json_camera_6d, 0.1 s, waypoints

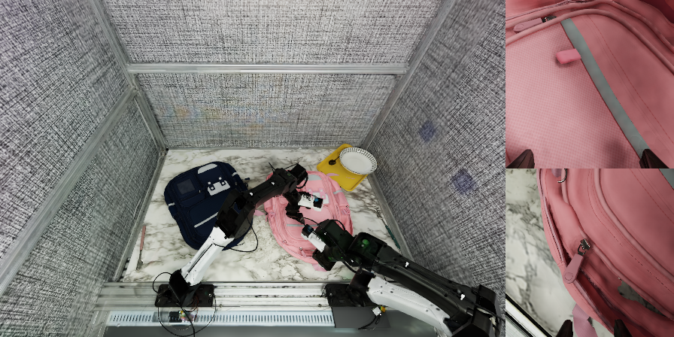R 240 318 781, -24 41 88, 70 -56 45, 29. L 228 198 913, 55 73 40, -47 67 -57, 76. Camera 886, 0 -64 -77
{"right": {"position": [0.240, 0.318, 0.781], "rotation": [-0.677, -0.719, 0.154, 0.696, -0.559, 0.452], "gripper": 0.029}, "left": {"position": [0.228, 0.198, 0.913], "rotation": [0.687, -0.127, -0.716, -0.471, 0.673, -0.571], "gripper": 0.076}}

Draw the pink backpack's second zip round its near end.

{"right": {"position": [0.213, 0.302, 0.786], "rotation": [-0.548, -0.811, 0.207, 0.821, -0.473, 0.321], "gripper": 0.028}, "left": {"position": [0.218, 0.224, 0.942], "rotation": [0.733, -0.111, -0.671, -0.459, 0.647, -0.608], "gripper": 0.076}}
